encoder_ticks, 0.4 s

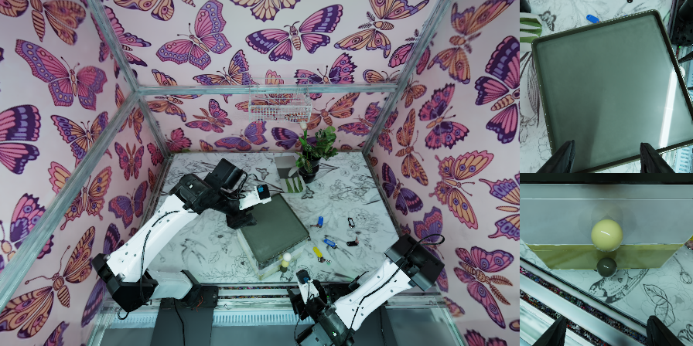R joints 123 83 40 -56 54 100, 14 -78 93, 71 37 -60, 46 -89 1, 66. L joints -42 74 89 -76 19 31, 175 74 295, 12 -55 -83, -98 -22 0, 49. Camera -153 47 902, 64 0 -77, -1 -100 -1
3449,2988,2502,1410,2664,3181,66,1573,2893,3062,1181,2265,2404,49

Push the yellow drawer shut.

done
